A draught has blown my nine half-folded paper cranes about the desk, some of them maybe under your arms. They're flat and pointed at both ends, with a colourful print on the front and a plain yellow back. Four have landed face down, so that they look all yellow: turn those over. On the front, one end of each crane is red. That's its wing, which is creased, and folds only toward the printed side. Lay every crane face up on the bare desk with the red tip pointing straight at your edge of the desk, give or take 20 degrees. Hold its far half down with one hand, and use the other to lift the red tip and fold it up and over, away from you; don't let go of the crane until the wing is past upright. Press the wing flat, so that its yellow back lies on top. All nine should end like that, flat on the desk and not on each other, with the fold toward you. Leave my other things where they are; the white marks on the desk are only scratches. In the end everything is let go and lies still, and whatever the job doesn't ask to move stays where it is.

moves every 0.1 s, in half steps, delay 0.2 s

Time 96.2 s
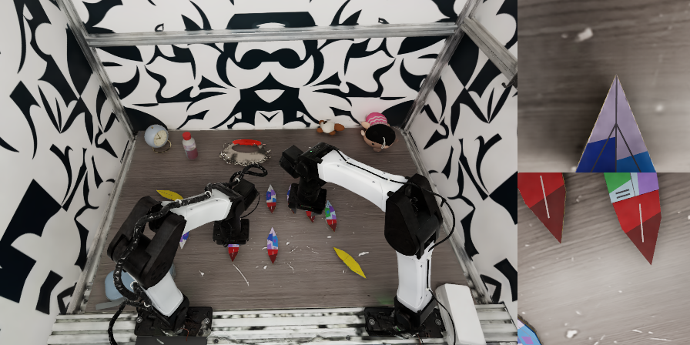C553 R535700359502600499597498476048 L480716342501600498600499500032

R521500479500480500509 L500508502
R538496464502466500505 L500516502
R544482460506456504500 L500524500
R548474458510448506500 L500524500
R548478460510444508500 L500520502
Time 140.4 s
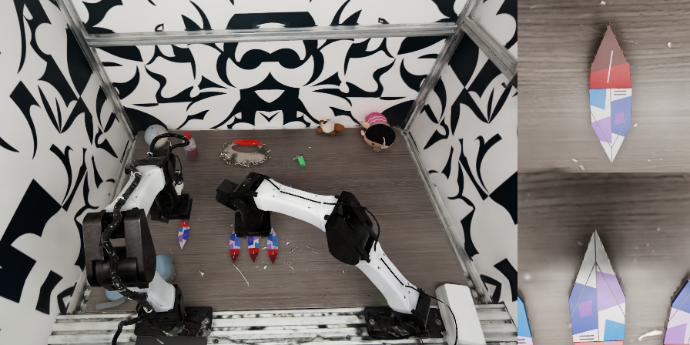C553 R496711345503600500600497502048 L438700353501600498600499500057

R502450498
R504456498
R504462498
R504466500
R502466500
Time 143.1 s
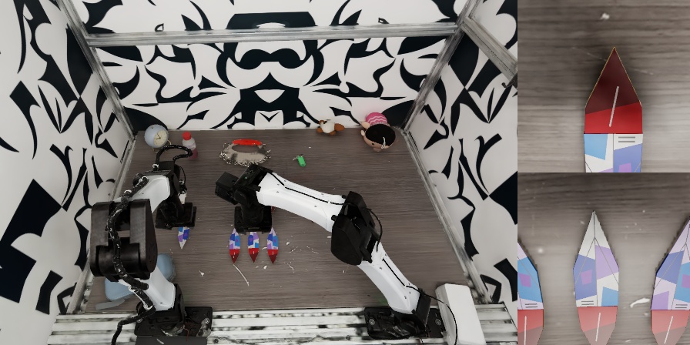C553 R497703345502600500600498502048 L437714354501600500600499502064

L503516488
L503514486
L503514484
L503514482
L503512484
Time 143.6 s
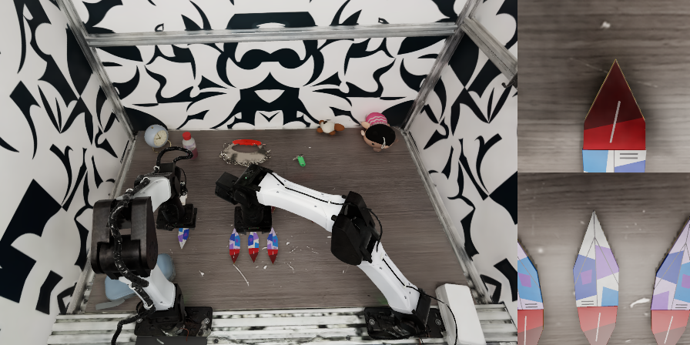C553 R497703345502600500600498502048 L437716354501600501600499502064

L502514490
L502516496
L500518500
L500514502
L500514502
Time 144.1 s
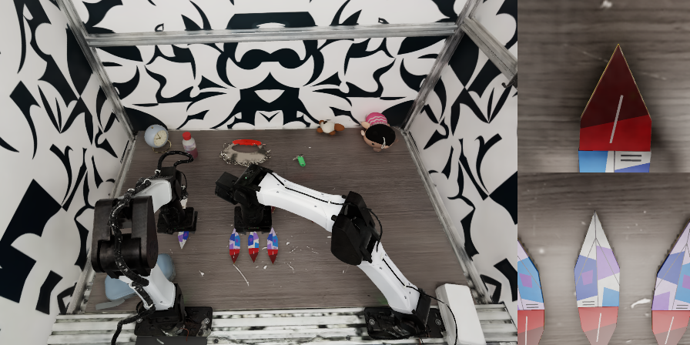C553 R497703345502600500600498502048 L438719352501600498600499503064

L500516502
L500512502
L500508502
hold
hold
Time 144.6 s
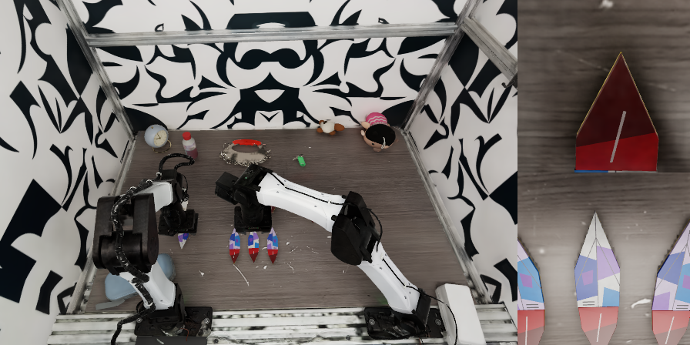C553 R497703345502600500600498502048 L438721352501600498600499503064

L500504498500500500495
L500504498500500500495
L500504498500500500490
L500504498500500500493
L502504498498500500471
L502504496498500500474
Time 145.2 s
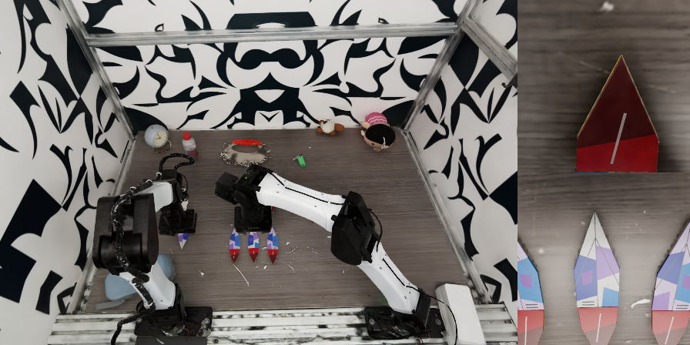C553 R497703345502600500600498502048 L438721352501600499600499503053

L500504496498500500486
L500504496498500500495
L502504496498500500495
L502504496498500500495
L500504496498500500505
L500504496
L500504496
L500504496
L500504496
L500504496
L502504496
L502504496
R526500509498508500500 L500478496
R551498518498514500500 L500452496
R573494527500522500500 L500422496
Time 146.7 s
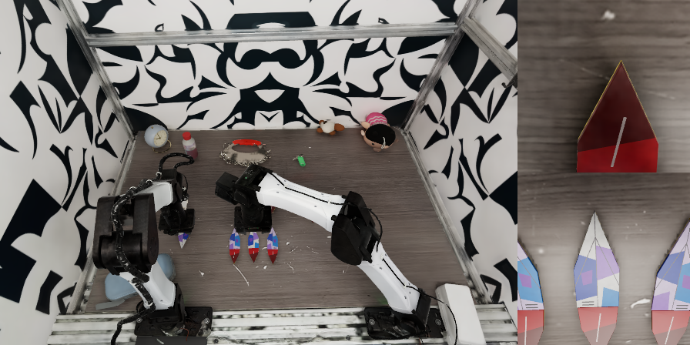C553 R497704344502600500600498502048 L438721353501600500600499504032

R576484542502528504500 L500396504
R572482543504528506500 L500378510506502500500
R545488532504520506500 L500406502
R547494526504520504500 L502442492500520500500
R553498528502522504500 L503470488498540500500
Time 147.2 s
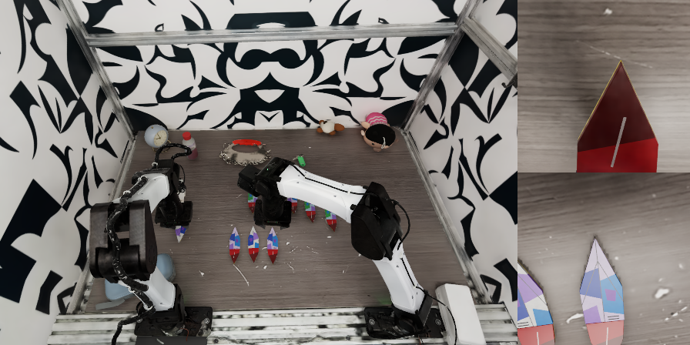C553 R513703349504600499599496489048 L438709354501600499600499504032

R571498531502526502500 L500476494500556500500
R553494530502520502500 L500476500504548500500
R553492532504522504500 L500476504506560500500
R557494529502522502500 L500476506506574500500
R573496529502524502500 L500476506506590500500
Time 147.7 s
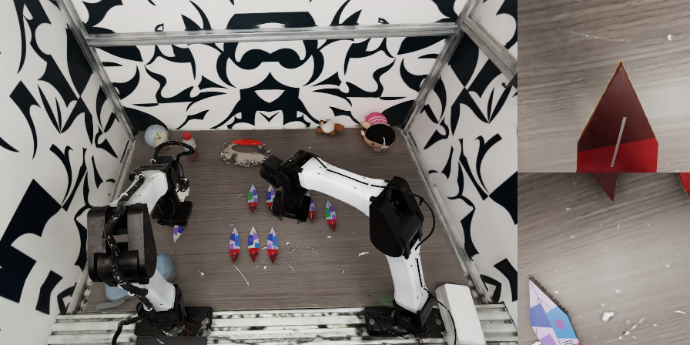C553 R526702355503600499597497474048 L438706352501600496598498482032

R555496527502520502500 L500476506506572500500
R557496529502520502500 L498476508506576500500
R557498529502520502500 L498476508506582500500
R573498529500524500500 L498476508506594500500
R557498525500518500500 L498476508508572500500
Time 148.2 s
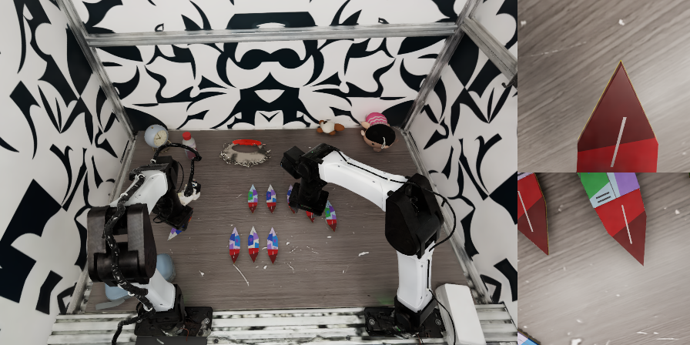C553 R538701359503600499592497462048 L438706352501600495581496441032

R557496527500518502500 L498476510508576500500
R561498525500518500500 L500476510508582500500
R573500527500522500500 L500476510508594500500
R557498523500518500500 L500476510508574500500
R559498525500516502500 L498476510508576500500
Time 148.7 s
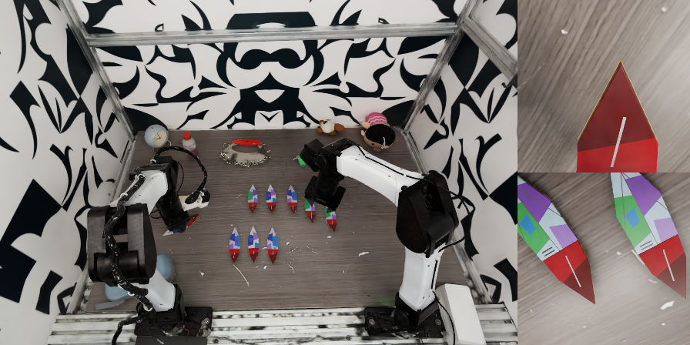C553 R550700364503600499586497450048 L439706352501600495551495414032

R563498525500516500500 L498476510508582500500
R575500528500520500500 L500476510508594500500
R559500523500516500500 L500476510508574500500
R557500521500516500500 L500476510508574500500
R561500523500516500500 L500476510508576500500
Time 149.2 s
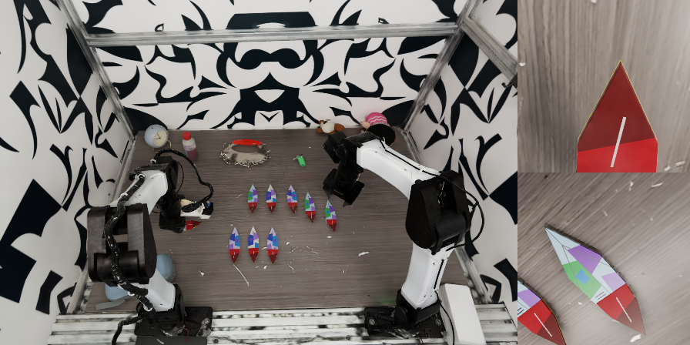C553 R564700370502600498578497437048 L439706352500600495507495400032

R557500523500514500500 L500476510508570500500
R559500523500514500500 L526478505508560500500
R547500522500512500500 L554478503508550500500
R527500517 L580480500508546498500
R513500513 L588484496506540498500
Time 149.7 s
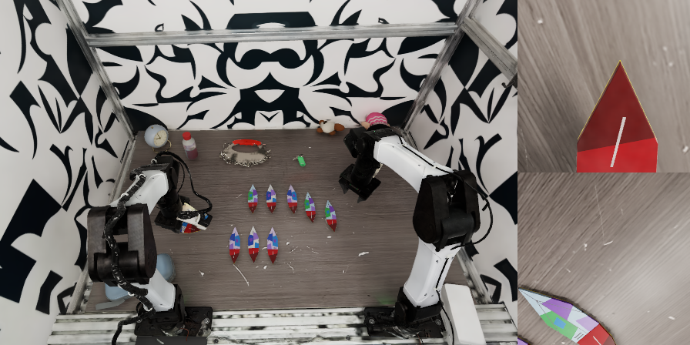C553 R576700373502600498570497428048 L441706351499600495470495405032

R504500510 L586488492504536498500
R500500510 L558488495504524498500
R500500510 L560490495504522498500
R500500510 L566494495504522498500
R502504506 L582496494504528498500
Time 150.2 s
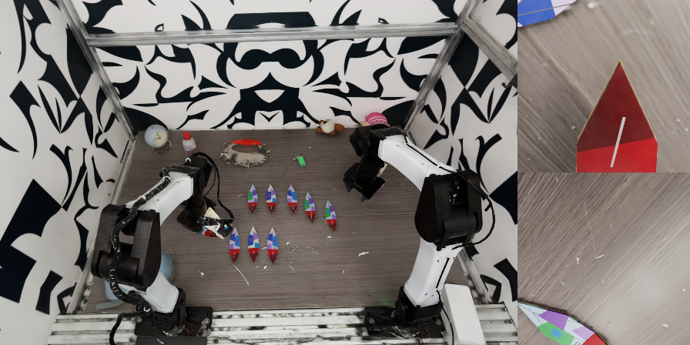C553 R578699374502600499568498427048 L458706350498600497445496416032

R502510500 L564496497502520498500
R502512496 L562494501502518498500
R502510496 L570488503504520496500
R502504498 L588484506506526496500
L572482507506520496500
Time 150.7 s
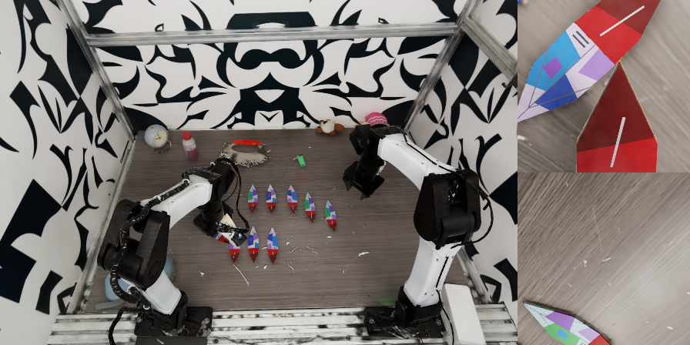C553 R578700375502600499568498427048 L470708347497600496433495426032

L570482507506520496500
L574482505504522496500
L588482504504528496500
L570482503504522496500
L566482501502520496500
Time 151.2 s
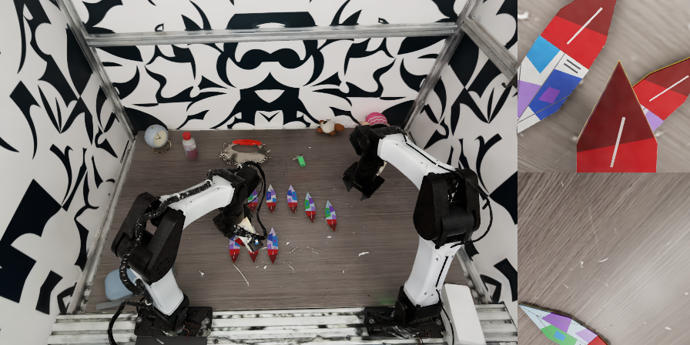C553 R579700375502600498568497427048 L487708346497600498420496440032

L572482497502522496500
L588480498502528496500
L570482495500524498500
L566482495500524498500
L568482493498526500500
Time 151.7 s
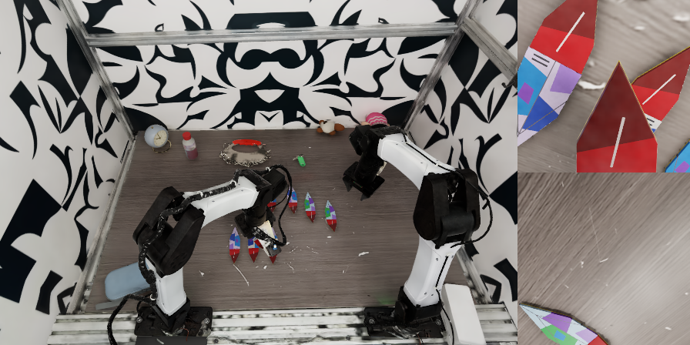C553 R578700375502600498568497427048 L502708345498600500411498454032

L584480492500532498500
L566480491500528498500
L559496489500526498500
L558510491498526500500
L566518493498528500500
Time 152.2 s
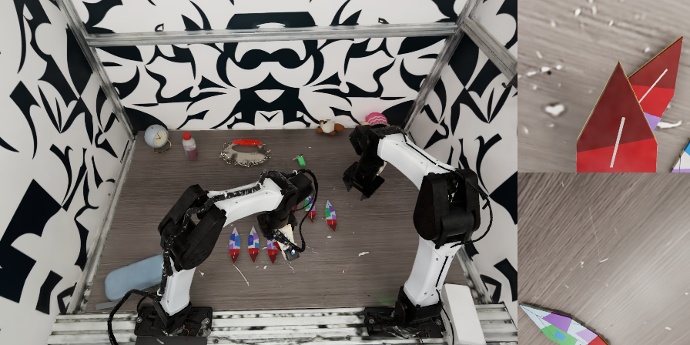C553 R578700375502600498568497427048 L515708343498600501406498467032

L568526493500528498500
L564528495500526496500
L544514502502518494500
L532500507502512494500
L520486507502508494500
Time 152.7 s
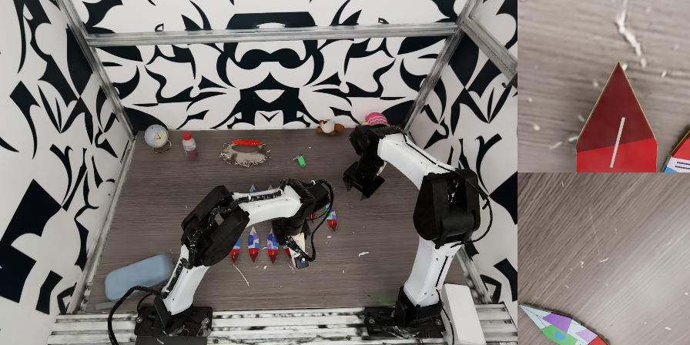C553 R578700375502600498568497427048 L525717341495600499402495479032

L518480505502508494500
L516482505502508494500
L516484505502506494500
L512492503502506496500
L508502500
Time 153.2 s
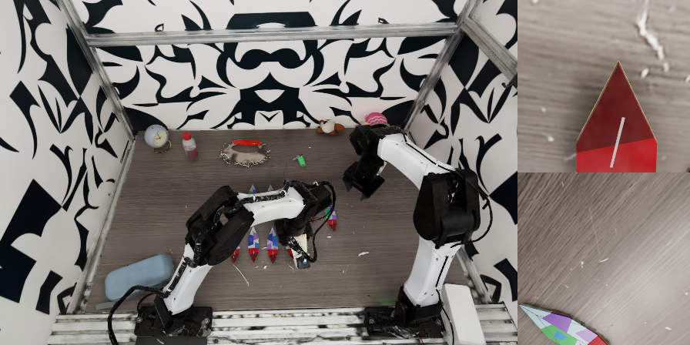C553 R578700375502600498568497427048 L526717342496600500402496481032

L504514498
L502522498
L500526498
L494528496
L492526494
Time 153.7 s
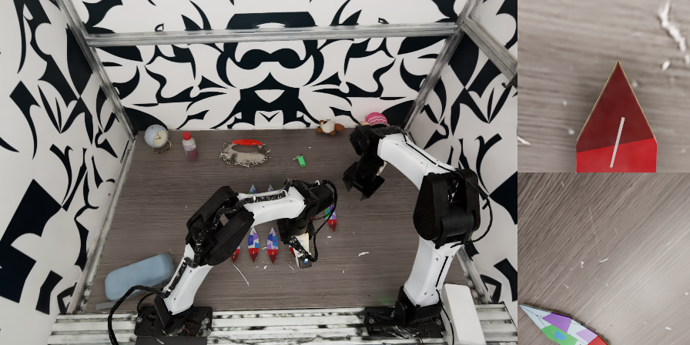C553 R578700375502600498568497427048 L528717343499600502401499483032

L490524492
L490518492496500502516
L490516492496500502516
L490514492496500502511
L490514492
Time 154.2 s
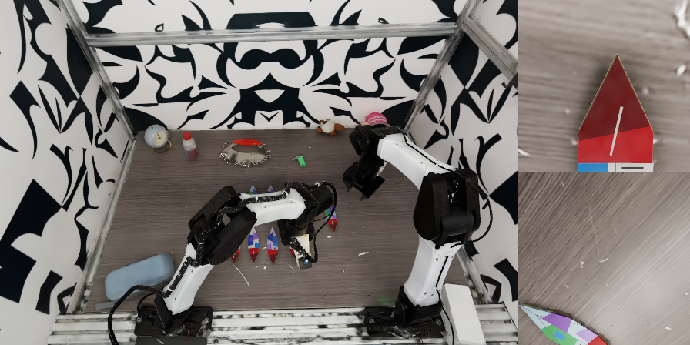C553 R578700375502600498568497427048 L529719343499600502401499483047

L488514491
L490510492
L496486496
L500466496
L500454498
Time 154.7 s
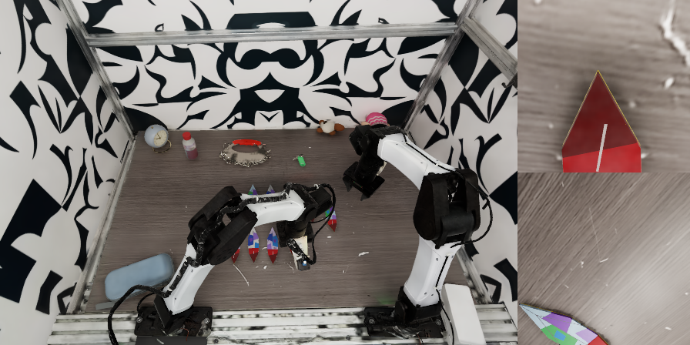C553 R578700375502600498568497427048 L527721342498600501401498484048

L502444500
L504442502
L504442502
L504442502
L506442502
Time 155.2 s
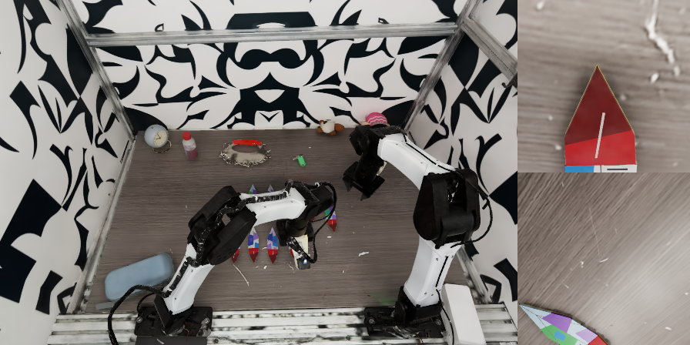C553 R578700375502600498568497427048 L527718341495600499401495484048

L506440502504500494500
L506440502504500494500
L506442504504498494500
L504448504504498494500
L504454504504498494500
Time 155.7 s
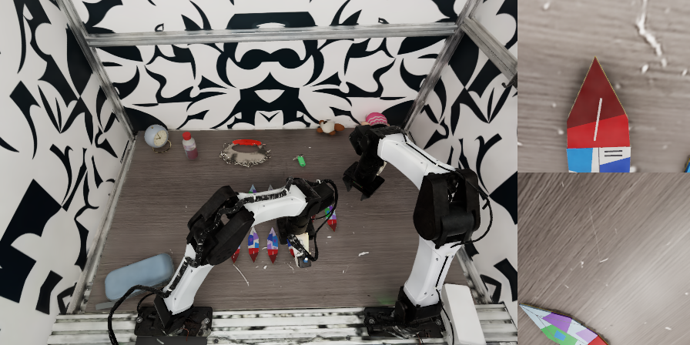C553 R578700375502600498568497427048 L527715341495600498401495484048

L504458504504498494500
L506458504504498492500
L506458504504498492500
L506458504504498492500
L508462504504500492500
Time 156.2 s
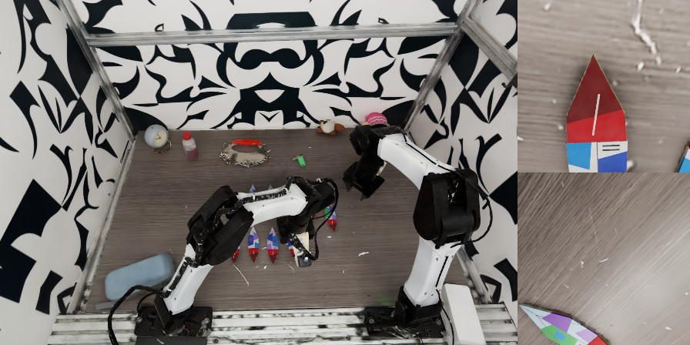C553 R578700375502600498568497427048 L526713341495600498402494484048

L506476504
L502494500
L498506498
L498506498
L498506500
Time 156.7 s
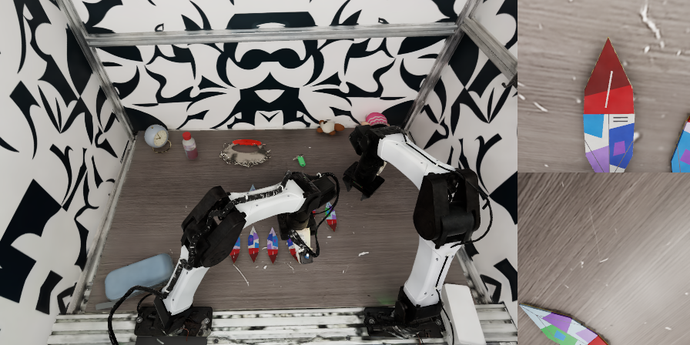C553 R578700375502600498568497427048 L528708342499600500401499484048

L498506500
L498506500
L498506498
L498506498
L500506498
L498506500
L498506500
L498506500
L500506498
L500506498
L498506500
L498506500
L500504500
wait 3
R494500492508498506486 L506502508496492496460
R489502483513498513486 L509502514492484492460
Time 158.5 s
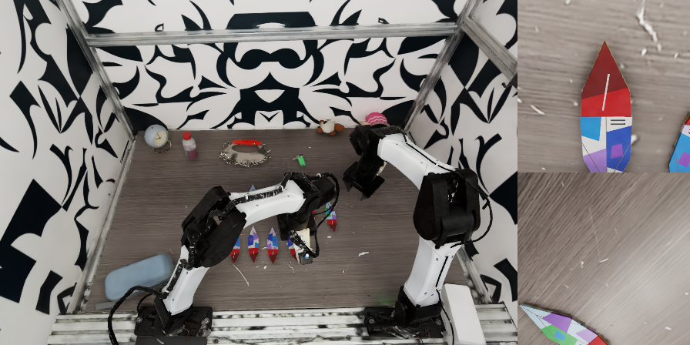C553 R578700375502600498568497427048 L527708342498600500401498484048

R481504471523498523493 L519502525489472485477
R473496469534496534500 L526496537485462479500
R469494475542496538500 L534490546483454475500
R465496484548496542500 L538488544483452473505
R460500492548496542500 L540488540481452471505
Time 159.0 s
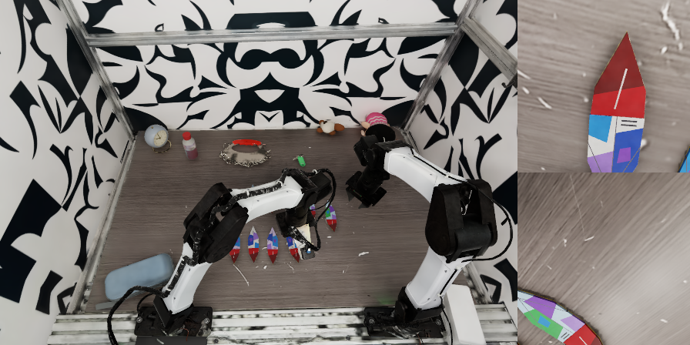C553 R577702367493600505568508427034 L529710345503600494404501473001

R456504492550494542500 L540486538481452471505
R456502496552494542500 L542486540479452471500
R456500496552494544500 L544484542479452469500
R456488500554494545500 L544484544479452469500
R456478500554496547500 L544482544479450469500
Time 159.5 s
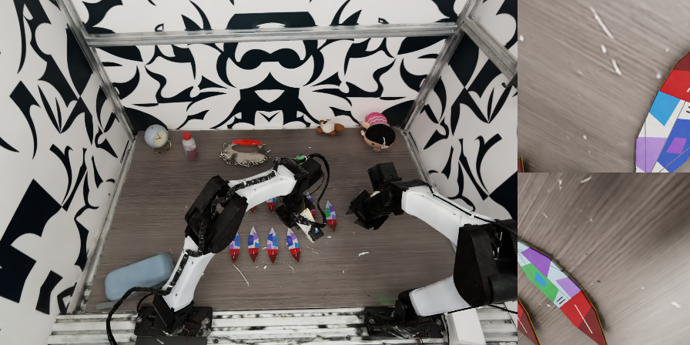C553 R573707356470591527563541434034 L534710353522596485417510444002

R456470500552496544500 L546482546481450469500
R460466502550496542500 L548480546482450467500
R466482508544496534500 L548480548482452467500
R471500511539496530500 L546484548480452467500
R477510519531496521500 L544490548477452469500
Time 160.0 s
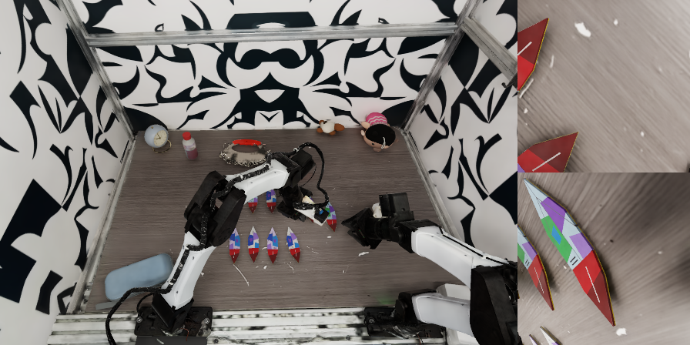C553 R567709350452575545551566445034 L538709361540590483439513422002

R483512523525496515500 L542492546477450469500
R487494529524496511500 L540494546477450469500
R489480528524498509500 L540492546478452467500
R489474522522498507500 L542488550480454467500
R491480514516498507500 L540486550483456469500
